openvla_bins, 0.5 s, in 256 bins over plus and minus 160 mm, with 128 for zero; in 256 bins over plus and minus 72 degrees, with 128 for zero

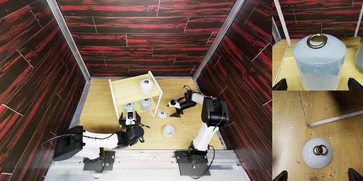R 273 163 903, -76 42 50, -1 -78 63, 86. L -47 154 747, -12 -72 69, 99 -5 11, 85. Camera 876, 0 -62 -78

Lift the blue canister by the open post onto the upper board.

128 128 128 128 128 128 255 126 109 143 128 122 120 255
